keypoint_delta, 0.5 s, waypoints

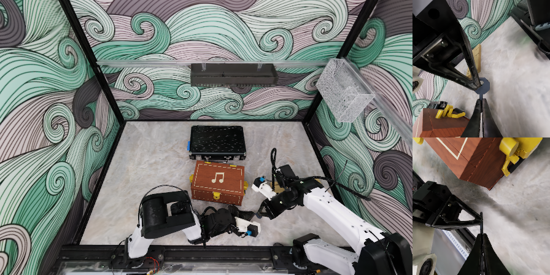R 211 782 282, -50 87 -2, 73 43 53, 4. L 178 808 285, 88 27 38, 8 70 -71, 5. Camera 871, 0 76 65, 100 0 0

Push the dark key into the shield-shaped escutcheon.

R501501499504503503497499498 L486497492501510490499488511
